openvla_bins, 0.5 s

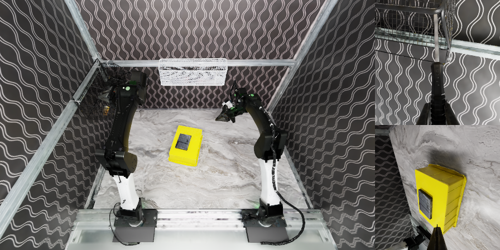R 178 -35 927, -72 35 60, 67 55 49, 0. L -368 -125 677, -97 -7 21, -17 86 -49, 16. Camera 889, 0 -63 -78

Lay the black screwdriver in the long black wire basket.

128 128 128 128 128 128 1 129 134 156 96 127 128 0
